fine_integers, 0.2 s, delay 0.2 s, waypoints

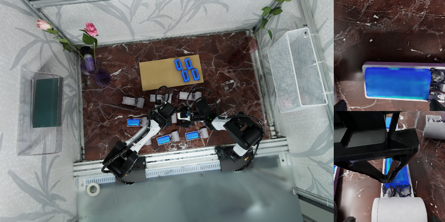R 228 -1 37, 4 91 -41, 100 -5 -2, 75. L 225 103 43, 13 3 -99, -5 -100 -3, 86. Camera 108 72 1103, 16 -2 -99, -11 -99 0
22829,-65,3731,-15627,-14661,-9900,7542,22522,10270,4328,-31042,739,-1971,8558

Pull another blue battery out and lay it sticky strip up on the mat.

23600,996,3262,-15783,-14559,-10183,7570,23928,9434,3464,-31324,978,-2502,8642
